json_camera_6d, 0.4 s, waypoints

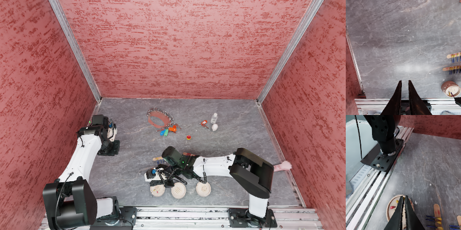R -93 319 782, -77 57 28, -32 -73 60, 4. L -289 178 815, -1 46 89, 100 2 0, 13. Camera 882, 1 -63 -77
{"right": {"position": [-0.093, 0.319, 0.782], "rotation": [-0.548, -0.374, -0.748, -0.322, -0.731, 0.602], "gripper": 0.004}, "left": {"position": [-0.289, 0.178, 0.815], "rotation": [0.021, -0.890, 0.456, 1.000, 0.025, 0.001], "gripper": 0.013}}

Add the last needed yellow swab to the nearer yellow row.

{"right": {"position": [-0.091, 0.283, 0.753], "rotation": [-0.678, -0.442, -0.587, -0.051, -0.769, 0.638], "gripper": 0.000}, "left": {"position": [-0.289, 0.178, 0.815], "rotation": [0.022, -0.891, 0.453, 1.000, 0.026, 0.002], "gripper": 0.014}}
